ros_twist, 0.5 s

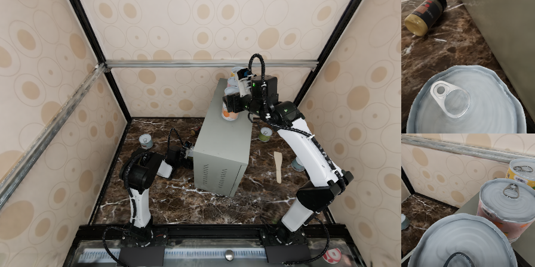R 427 -75 452, 85 36 -37, 39 -92 1, 74. L 413 116 31, 69 -48 -54, -56 -83 1, 92. Camera -127 69 872, 65 -2 -76, -1 -100 1

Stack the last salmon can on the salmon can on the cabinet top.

right_twist: {linear: {x: 0.000, y: 0.000, z: -0.001}, angular: {x: 0.00, y: 0.00, z: 0.00}}
right_gripper: {position: 0.061}
left_twist: {linear: {x: 0.000, y: -0.001, z: 0.001}, angular: {x: 0.00, y: 0.00, z: 0.00}}
left_gripper: {position: 0.092}
